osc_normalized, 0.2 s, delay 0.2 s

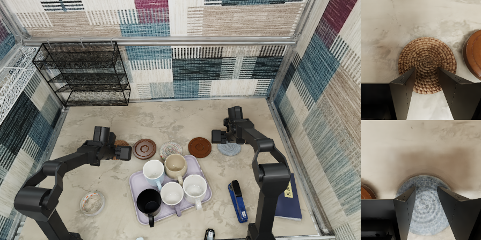R 462 -299 20, 41 -3 -91, -7 -100 0, 37. L 424 236 21, 54 -7 -84, -13 -99 0, 36. Camera -101 -60 883, 63 -1 -78, -4 -100 -2

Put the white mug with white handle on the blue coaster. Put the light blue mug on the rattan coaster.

[-0.077, 0.029, 0.264, -0.001, 0.013, 0.044, 0.26, -0.023, -0.018, 0.275, 0.010, 0.050, -0.018, 0.17]
